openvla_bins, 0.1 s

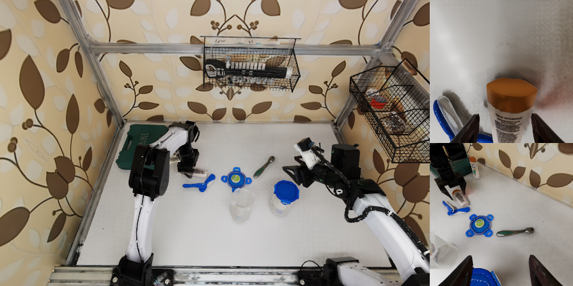R 264 72 793, -54 -18 82, 77 -49 40, 61. L -103 120 1018, 10 68 73, 19 -73 66, 60. Camera 885, 0 -64 -77

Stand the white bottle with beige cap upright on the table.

128 128 128 128 128 128 163 128 129 129 128 128 128 161
